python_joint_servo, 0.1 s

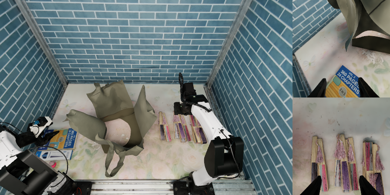R joints 7 88 75 -50 5 6, 370 -271 163, 45 -1 -89, 0 -100 2, 60. L joints 56 74 60 -77 59 109, 229 385 210, 71 -49 -51, -68 -68 -28, 53. Camera -132 -58 880, 64 -1 -77, -1 -100 1
right.servo_j([0.125, 1.543, 1.311, -0.874, 0.079, 0.097])
right.gripper.move(0.060)
left.servo_j([0.984, 1.287, 1.048, -1.335, 1.031, 1.911])
left.gripper.move(0.053)

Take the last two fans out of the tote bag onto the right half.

right.servo_j([0.127, 1.510, 1.342, -0.903, 0.065, 0.097])
right.gripper.move(0.061)
left.servo_j([1.025, 1.276, 1.047, -1.404, 1.025, 1.914])
